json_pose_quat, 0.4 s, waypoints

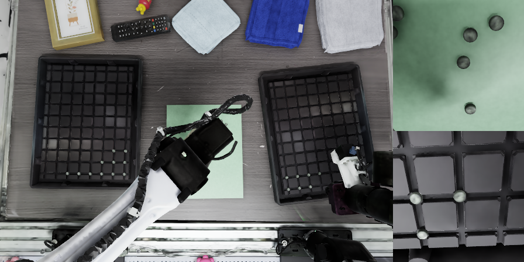R 148 -324 68, -4 -1 -100, 8 -100 0, 7. L 228 45 51, 0 0 -100, -48 -88 0, 20. Camera 259 27 609, 7 -1 -100, 1 -100 1
{"right": {"position": [0.148, -0.324, 0.068], "rotation": [0.003, 0.999, 0.039, -0.021], "gripper": 0.007}, "left": {"position": [0.228, 0.045, 0.051], "rotation": [0.001, -0.968, 0.250, 0.003], "gripper": 0.020}}

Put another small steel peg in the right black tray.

{"right": {"position": [0.152, -0.324, 0.059], "rotation": [0.000, 0.998, 0.057, -0.004], "gripper": 0.000}, "left": {"position": [0.225, 0.042, 0.043], "rotation": [0.003, -0.966, 0.259, 0.006]}}
